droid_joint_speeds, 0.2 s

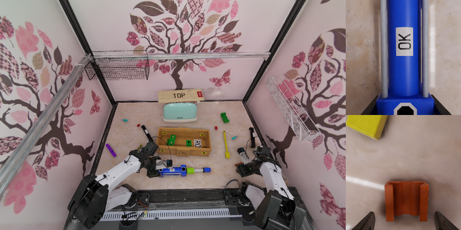R joints -28 53 23 -50 -10 -43, 145 -350 24, 24 7 -97, 27 -96 0, 71. L joints -31 67 32 -42 21 56, 144 148 45, 0 -42 -91, -100 0 0, 54. Camera -128 71 888, 64 -1 -77, -2 -100 -1

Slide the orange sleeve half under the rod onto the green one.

[0.01, 0.08, -0.08, 0.16, 0.00, 0.01, 0.22, 0.00, 0.00, 0.00, 0.00, 0.00, 0.00, 0.53]
